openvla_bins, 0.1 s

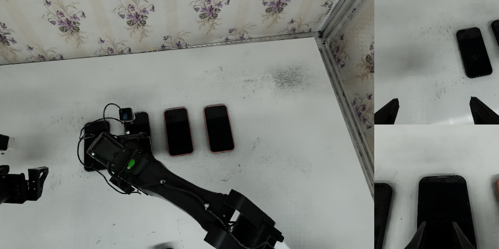R -154 36 779, -10 -38 92, 99 -12 6, 32. L -387 111 633, 3 -25 97, 100 5 -2, 92. Camera 761, 0 -37 -93

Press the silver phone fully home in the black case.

128 128 128 130 128 129 87 128 128 128 128 128 128 254
